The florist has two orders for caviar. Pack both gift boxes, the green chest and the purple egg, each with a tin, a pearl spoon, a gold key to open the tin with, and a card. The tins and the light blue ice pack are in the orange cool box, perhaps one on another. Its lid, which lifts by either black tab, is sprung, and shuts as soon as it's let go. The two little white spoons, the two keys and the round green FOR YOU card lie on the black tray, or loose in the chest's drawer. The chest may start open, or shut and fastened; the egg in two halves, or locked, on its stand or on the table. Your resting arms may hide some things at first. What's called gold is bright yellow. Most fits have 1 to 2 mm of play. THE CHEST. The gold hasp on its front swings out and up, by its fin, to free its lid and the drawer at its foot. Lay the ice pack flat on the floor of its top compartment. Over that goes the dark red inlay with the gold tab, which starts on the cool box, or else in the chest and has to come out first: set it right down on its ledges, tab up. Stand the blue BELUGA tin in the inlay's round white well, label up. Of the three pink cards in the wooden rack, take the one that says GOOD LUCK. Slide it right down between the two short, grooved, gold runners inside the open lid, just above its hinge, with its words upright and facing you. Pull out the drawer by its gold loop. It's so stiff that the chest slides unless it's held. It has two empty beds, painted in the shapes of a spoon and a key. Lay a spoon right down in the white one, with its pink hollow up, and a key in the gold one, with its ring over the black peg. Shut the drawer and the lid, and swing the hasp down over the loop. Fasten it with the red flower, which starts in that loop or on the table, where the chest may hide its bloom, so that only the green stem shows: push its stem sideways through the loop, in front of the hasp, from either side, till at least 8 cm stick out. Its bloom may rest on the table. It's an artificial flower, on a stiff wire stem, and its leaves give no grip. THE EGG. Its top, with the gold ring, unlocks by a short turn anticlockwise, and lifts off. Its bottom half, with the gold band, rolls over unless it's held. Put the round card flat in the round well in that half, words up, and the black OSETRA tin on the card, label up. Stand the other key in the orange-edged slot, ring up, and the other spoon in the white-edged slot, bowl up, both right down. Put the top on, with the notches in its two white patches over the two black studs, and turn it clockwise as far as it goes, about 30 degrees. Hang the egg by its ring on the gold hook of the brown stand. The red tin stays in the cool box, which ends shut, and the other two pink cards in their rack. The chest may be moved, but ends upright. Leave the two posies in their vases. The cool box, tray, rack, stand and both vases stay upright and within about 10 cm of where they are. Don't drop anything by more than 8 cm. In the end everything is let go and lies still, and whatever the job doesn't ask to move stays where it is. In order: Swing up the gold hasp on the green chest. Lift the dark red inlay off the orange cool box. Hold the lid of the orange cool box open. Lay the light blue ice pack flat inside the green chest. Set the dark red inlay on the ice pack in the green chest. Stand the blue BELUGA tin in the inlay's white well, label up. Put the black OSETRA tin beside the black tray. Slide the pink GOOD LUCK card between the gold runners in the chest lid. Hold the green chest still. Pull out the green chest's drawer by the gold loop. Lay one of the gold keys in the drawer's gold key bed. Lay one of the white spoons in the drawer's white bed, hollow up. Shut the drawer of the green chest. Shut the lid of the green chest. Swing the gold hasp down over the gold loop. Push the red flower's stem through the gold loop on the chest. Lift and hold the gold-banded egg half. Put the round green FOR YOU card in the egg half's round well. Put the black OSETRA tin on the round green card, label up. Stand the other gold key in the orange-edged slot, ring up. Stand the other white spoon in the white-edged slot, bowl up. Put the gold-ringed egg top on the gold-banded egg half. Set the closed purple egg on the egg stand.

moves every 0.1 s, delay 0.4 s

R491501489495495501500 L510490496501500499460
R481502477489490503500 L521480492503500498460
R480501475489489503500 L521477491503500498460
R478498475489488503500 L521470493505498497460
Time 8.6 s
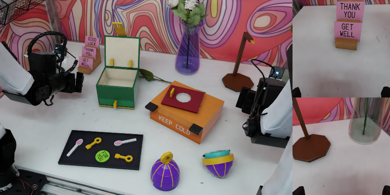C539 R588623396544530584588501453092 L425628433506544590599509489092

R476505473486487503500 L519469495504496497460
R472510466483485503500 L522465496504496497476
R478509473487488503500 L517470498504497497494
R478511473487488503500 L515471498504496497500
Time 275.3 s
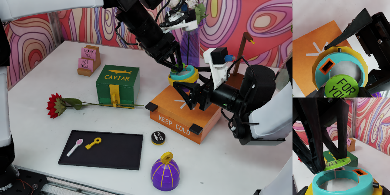C539 R521596386424497565565500576080 L516590386559581499532476408038

L502498498
hold
hold
L499498500
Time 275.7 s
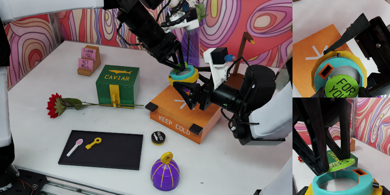C539 R521596386424497565565500576080 L518590386562579499530476408038

L499498500
L499498500
L499498500
L499498500
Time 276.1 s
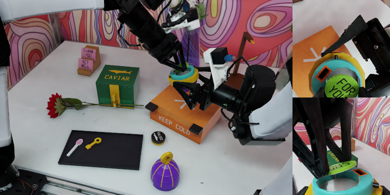C539 R521596386424497565565500576080 L518590386562578498529475408038

L499498500
L499498500
L499498500
L499498500
L499498500
L499498500
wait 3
L499498500
L501499501
L502501501501499499500
L502503500
L503505500
L503506500
L503507500
L503508500
L502508500
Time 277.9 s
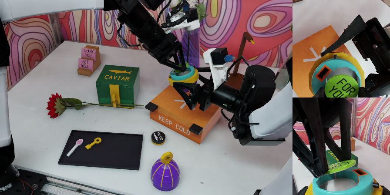C539 R521596386424497565565500576080 L518590386562578498529475407037

L502505501
L502503501
L502502501
L502502501
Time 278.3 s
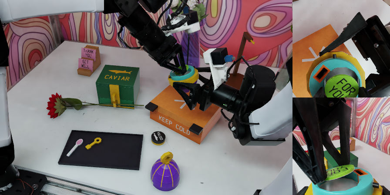C539 R521596386424497565565500576080 L518592385562578498528475407037

L502503501
L501503502
L501502502
L501502501
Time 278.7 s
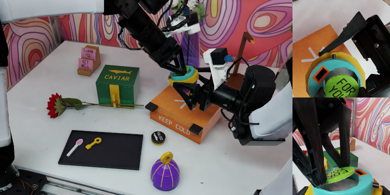C539 R521596386424497565565500576080 L519592385563578498528475407037

hold
hold
hold
hold
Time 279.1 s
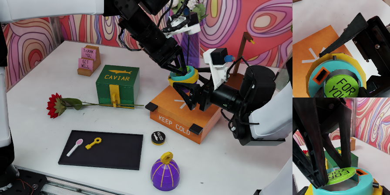C539 R521596386424497565565500576080 L519592385563578499529476407037

R513507499499497498490 L499501500499500500514
R525515498498494496490 L499501500499500500510
R523515498498494496490 L499501499499501500505
R525521498496493495490 L499501499
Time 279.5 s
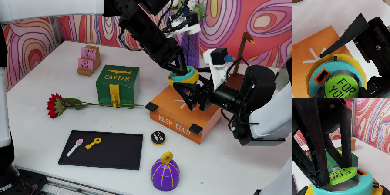C539 R521596386424497565565500576080 L519592386563578500529476408037

R524522498495490495490 L499501498
R519517498496491496490 L499501498
R511513499496493498490 L494485502499502501500
R499509496497494499490 L489469506
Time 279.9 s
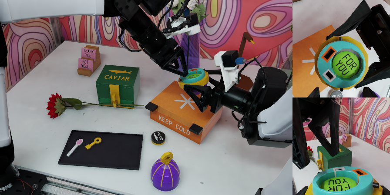C539 R529599385424500565565499576080 L519593386563578500530476408047

R496507497498494500490 L490468505
R498505499498496500490 L489491501502507503500
R499504500498496500490 L486519494504510508500
R499503501498498501490 L482535488504512510500
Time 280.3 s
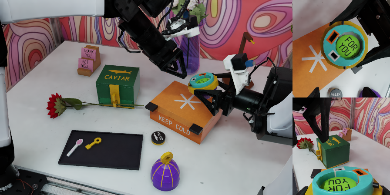C539 R535602385421504562562499579080 L518590385562578499529475408047

R500502501 L479542485505512511500
R500502500 L478539486506512509500
L488520492507509503500
L490517492509511503500
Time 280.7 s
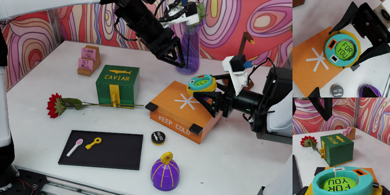C539 R534603385419505559559499581080 L514593384557582496524479405047

L489520492510513504500
L487524491509513506500
L484530489509513508500
L484532489509513507500
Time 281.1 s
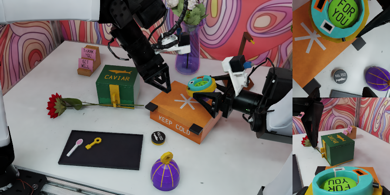C539 R534604385419505559559500581080 L509602380551586494517483403047

L482532488509513507500
L484529491508512506500
L488524494507510504500
L491520496506508502500
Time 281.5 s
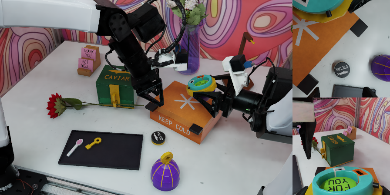C539 R534603385419505559559500581080 L504613376543590494506490401047

L493515497505507501500
L496511501505506501500
L498508504505506501500
L498508505504505502500
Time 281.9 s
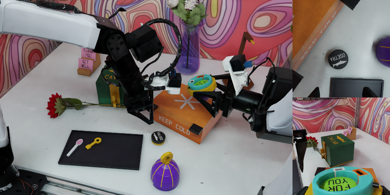C539 R534603385419504559559500581080 L498623372536593494497494400047

L497510505503505503500
L495513504503504504500
L494515504502504505500
L494518504502504506500
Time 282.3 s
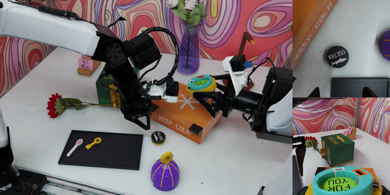C539 R534603385419505559559500581080 L498625372536593496492499400047

L495516504501503505500
L495515503500502505500
L495513502500502504500
L495512501499502504500
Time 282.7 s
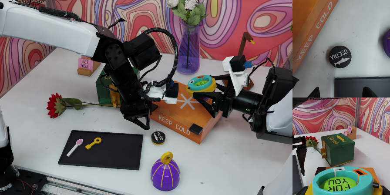C539 R534603385419505559559500581080 L498626373535594498490501401047

L496512500499501504500
L496511500499501505500
L496510500499501504500
L496506500499501503500
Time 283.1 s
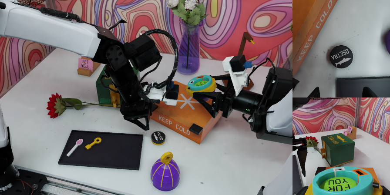C539 R534603385419505559559500581080 L498627373535594498488502401047

L497502500
L498500500
hold
hold
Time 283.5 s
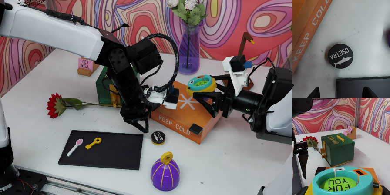C539 R534603385419505559559500581080 L497630373532595497487501401047

hold
L501499502
L501499502
L502498501
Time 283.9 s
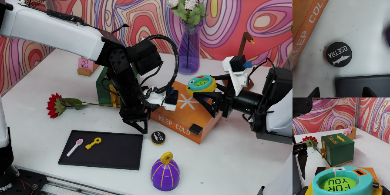C539 R534603385419505559559500581080 L496630373531595496486501401047

L502498501
L502498500
L502498500
L502498500
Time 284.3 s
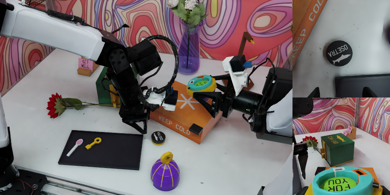C539 R534603385419505559559500581080 L496630373530595496487500401047

L502498500
hold
hold
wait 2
L510507498
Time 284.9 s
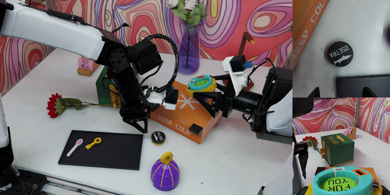C539 R534603385419505559559500581080 L497630373531595497487501401047

L519511498501499499500
L523514497
L520514497
L515512499
L512510501502499498500
L510510501
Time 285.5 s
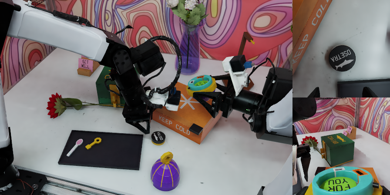C539 R534603385419505559559500581080 L499633373530595496487500401047

L508510500
L506509499
L506509499
L505510499
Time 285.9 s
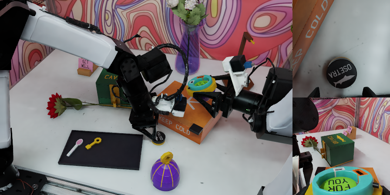C539 R534603385419505559559500581080 L503637373531595496487500401047

L503509498
L501509498
L501509497
L500509497
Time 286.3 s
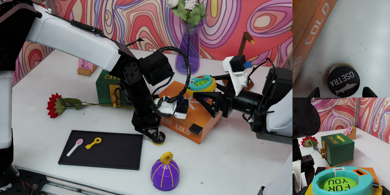C539 R534603385419505559559500581080 L504638373532595497487501401047

L499509496
L497508496
L497508496
L497508496
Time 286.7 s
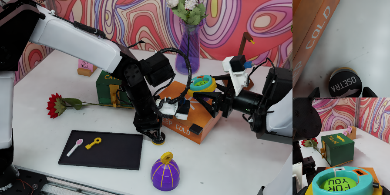C539 R534603385419505559559500581080 L506639373532595497487502401047

L496508496
L497507497
L498504499
hold
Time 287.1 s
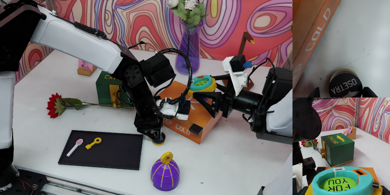C539 R534603385419505559559500581080 L506639373533595498487502401047

hold
hold
L500500500499500500460
L499500499499500500460
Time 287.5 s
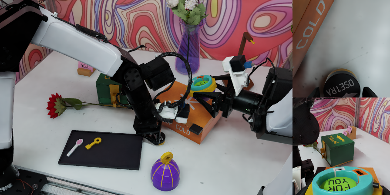C539 R534603385419505559559500581080 L505641373531595498487502401047

L499500499499500500460
L499500499499500500460
L499500499499500500460
hold
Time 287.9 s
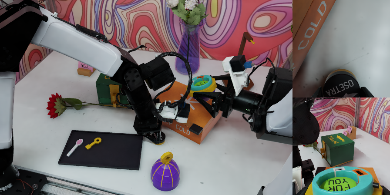C539 R534603385419505559559500581080 L505641373532595498488502401041

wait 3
L498491498
L497481498499500501490
R501500501 L499471498
R501499502 L502460500500501499490
R488491503502503502490 L495456497501500492490
R476484503503505504490 L485455493502500486490
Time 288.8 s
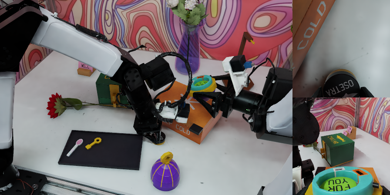C539 R534603385419505559559500581080 L504641372530595497487500401041

R477483503503505504490 L485464492502501488490
R480477504505506504490 L488462497500499488490
R484472506508508504490 L492458503498498487490
R481472505508508504490 L486456502497497488490
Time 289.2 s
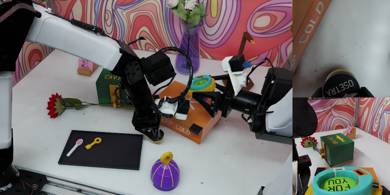C539 R530604385420505559559502580080 L501634370531595496487500401041

R487477503507506503490 L489448504496496488490
R498481504506506502490 L494446504495496489490
R504484504505505501490 L497449506495496491490
R503486503505504501490 L502444510495496490490
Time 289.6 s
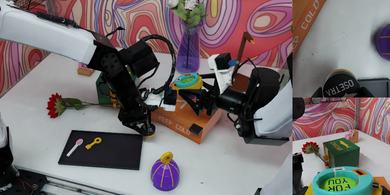C539 R522601385421502561561503579080 L496625369540592495489499401041

R502487501505502501490 L505440511496496488490
R502488501504502501490 L505440511496496488490
R501489500504501501490 L508441511496495488490
R500491500504501501490 L511441512496495488490
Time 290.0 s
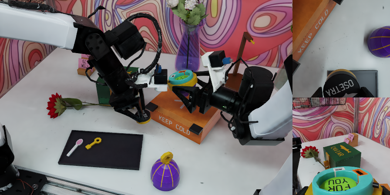C539 R521599386423500564564503577080 L494614371546588492494494400041

R500495500 L513443513496495488490
L518450516496495488490
L523459518495495489490
L526464519495496489490
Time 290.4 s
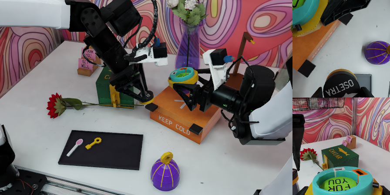C539 R521596386424497565565501576080 L497597376556582491499490401041

R499502500 L530468518496496489490
R500502500 L532471517497496489490
R500502500 L525476513499497491490
R500502500 L526480513500497491490
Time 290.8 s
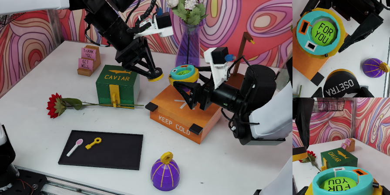C539 R521595386424496565565500576080 L503588380563577490502486401041

R500502500 L525482512500498491490
L527482512501498490490
L522483510502499491490
L517486506503500492490
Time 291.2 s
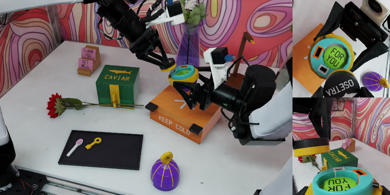C539 R521596386424496565565500576080 L510585384567574490506481402041

L514487504504500493490
L513489502504501493490
L512493500503501494490
L510498500503501495490
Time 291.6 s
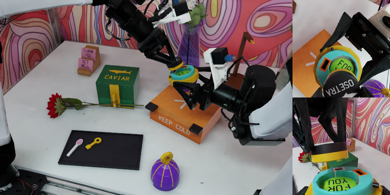C539 R521596386424496565565500576080 L514586387568572490508478403041

L509500500502501496490
L509498500503501496490
L509494501503501495490
L508493501503501495490
